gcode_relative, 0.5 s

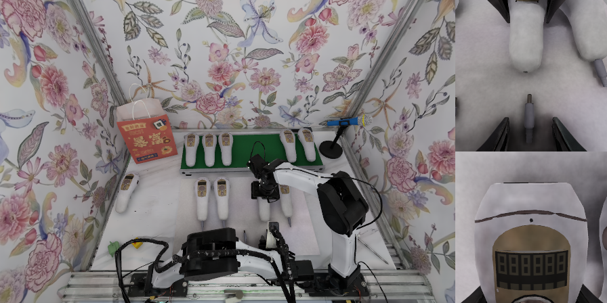R 324 -85 29, 14 0 -99, -3 -100 0, 66. L 149 -89 20, 80 -1 -60, -1 -100 0, 45. Camera -136 62 875, 64 1 -76, 0 -100 -1

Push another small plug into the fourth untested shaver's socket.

T1 G91 G1 X0.0 Y0.0 Z0.0 A0.0 B0.0 C0.0 S33.9
T2 G91 G1 X0.0 Y0.0 Z0.0 A0.0 B0.0 C0.0 S43.5
